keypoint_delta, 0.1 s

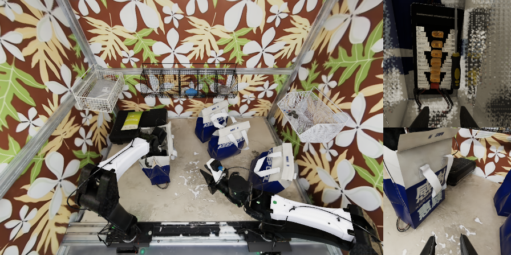R 53 611 296, -66 23 72, 74 -2 68, 27. L -167 733 382, 8 100 6, 98 -9 18, 34. Camera 839, 0 75 66, 100 1 0

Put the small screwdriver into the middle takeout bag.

R500500500500500500500500500 L500497500500500501500500502
